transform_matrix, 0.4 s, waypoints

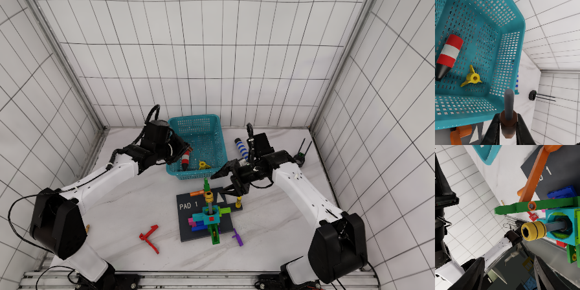R 259 -66 235, -3 85 -53, -49 -48 -73, 55. L 428 59 225, 64 -48 -60, 27 -60 76, 15. Camera -123 -60 886, 65 0 -76, 0 -100 0
right matrix: 0.871 -0.490 -0.030 0.259 -0.238 -0.476 0.846 -0.066 -0.429 -0.730 -0.532 0.235; gripper: 0.055
left matrix: 0.720 0.269 0.639 0.428 0.645 -0.597 -0.476 0.059 0.254 0.755 -0.604 0.225; gripper: 0.015

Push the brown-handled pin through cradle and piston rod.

right matrix: 0.966 -0.250 0.063 0.275 -0.181 -0.483 0.857 -0.062 -0.184 -0.839 -0.512 0.248; gripper: 0.056
left matrix: 0.700 0.096 0.708 0.413 0.666 -0.445 -0.599 0.019 0.257 0.890 -0.375 0.296; gripper: 0.000
